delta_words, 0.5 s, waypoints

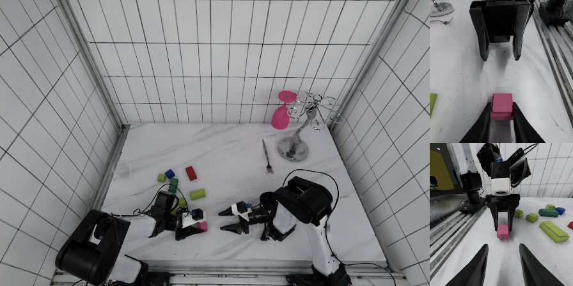R 28 834 319, -99 10 -11, -11 1 99, 50. L -59 864 308, 80 60 9, 10 1 -99, 31. Camera 893, 0 76 64, 100 0 0

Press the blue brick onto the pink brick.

R right 0 close 1 L left 2 down 4 near 3 tipnear 1 open 15
